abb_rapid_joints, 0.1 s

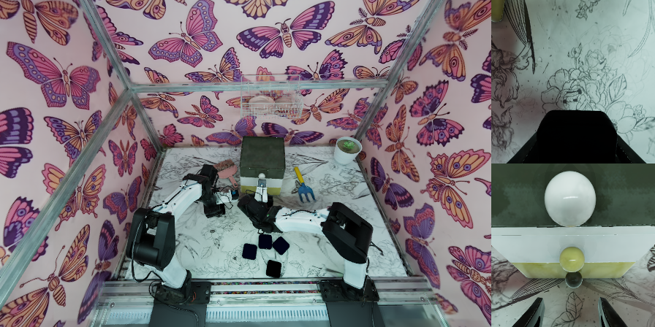R joints 57 111 66 -4 52 42, 353 3 109, 87 -7 -48, -9 -100 -1, 51. L joints -15 96 67 -54 11 64, 302 189 86, 7 -23 -97, -98 -19 -3, 57. Camera -105 61 898, 63 0 -78, -1 -100 -2
T_ROB_R: MoveAbsJ [57.5,110.8,66.4,-4.3,51.6,41.9], vmax, fine, tool0;
T_ROB_R: g_MoveTo 51.0;
T_ROB_L: MoveAbsJ [-14.5,95.8,66.5,-53.6,11.2,63.7], vmax, fine, tool0;
T_ROB_L: g_MoveTo 57.0;

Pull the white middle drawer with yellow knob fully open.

T_ROB_R: MoveAbsJ [57.4,110.9,66.4,-4.2,51.6,41.7], vmax, fine, tool0;
T_ROB_R: g_MoveTo 50.4;
T_ROB_L: MoveAbsJ [-14.5,95.9,66.6,-53.6,11.6,63.7], vmax, fine, tool0;
T_ROB_L: g_MoveTo 15.3;
